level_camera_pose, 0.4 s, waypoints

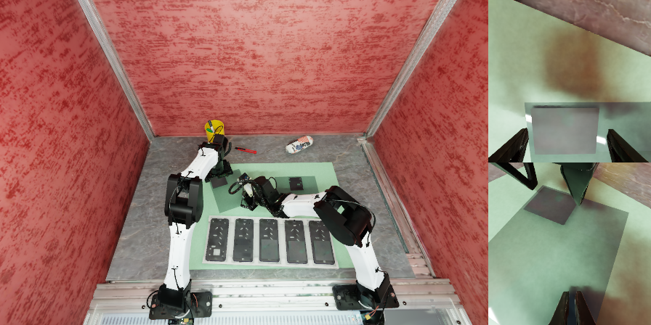R -11 865 490, -56 62 54, 69 0 72, 4. L -132 852 572, -5 98 19, 94 -2 35, 77. Camera 883, -1 79 61, 100 2 0
R497716372444562554569500572004 L467713393495598519594498535077

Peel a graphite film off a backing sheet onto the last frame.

R498718372445563554570500571004 L467717392494599516594500535078
